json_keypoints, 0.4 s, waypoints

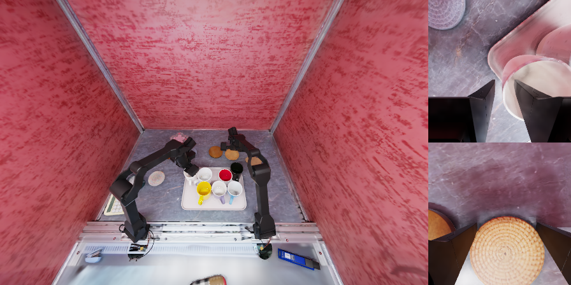R 522 -209 11, 38 -2 -93, -6 -100 -1, 86. L 314 105 87, 4 -4 -100, -61 -80 1, 27. Camera -52 -60 795, 64 -1 -77, 0 -100 1
{"right": {"points": [476.6, -207.6, 122.6, 525.3, -156.5, 12.0, 518.4, -262.3, 10.9]}, "left": {"points": [309.6, 109.1, 206.7, 299.8, 86.2, 86.9, 328.1, 123.4, 86.7]}}

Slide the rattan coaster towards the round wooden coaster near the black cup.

{"right": {"points": [453.0, -201.8, 125.9, 496.3, -152.9, 12.2, 484.0, -258.2, 11.6]}, "left": {"points": [309.6, 109.1, 206.7, 299.9, 86.3, 86.9, 328.1, 123.3, 86.7]}}
